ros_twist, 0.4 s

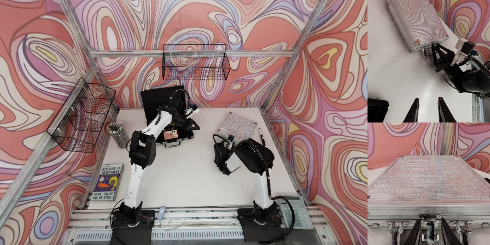R 409 -240 44, 82 -54 -19, -55 -83 1, 28. L 443 -20 154, -4 -83 -56, -76 -34 56, 25. Camera -125 62 892, 64 -1 -77, -2 -100 0

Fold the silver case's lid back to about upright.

right_twist: {linear: {x: 0.001, y: 0.002, z: 0.000}, angular: {x: 0.00, y: 0.01, z: 0.00}}
right_gripper: {position: 0.027}
left_twist: {linear: {x: 0.000, y: 0.000, z: 0.000}, angular: {x: 0.00, y: 0.00, z: 0.00}}
left_gripper: {position: 0.026}
